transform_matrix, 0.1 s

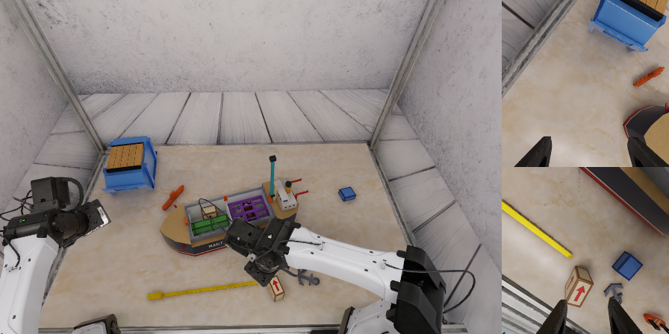R 165 -90 129, 25 0 -97, 73 -66 19, 42. L 262 372 201, 54 13 -83, 50 -85 19, 69. Camera -136 -49 865, 66 -1 -75, -2 -100 -1
right matrix: 0.640 0.726 0.253 0.165 0.749 -0.662 0.005 -0.090 0.171 0.186 -0.967 0.129; gripper: 0.042
left matrix: 0.680 0.497 0.538 0.262 0.516 -0.847 0.131 0.372 0.521 0.189 -0.833 0.201; gripper: 0.069

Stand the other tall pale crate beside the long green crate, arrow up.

right matrix: 0.779 0.520 0.352 0.144 0.518 -0.849 0.107 -0.099 0.354 0.099 -0.930 0.120; gripper: 0.055
left matrix: 0.680 0.497 0.540 0.262 0.515 -0.847 0.131 0.372 0.522 0.189 -0.832 0.201
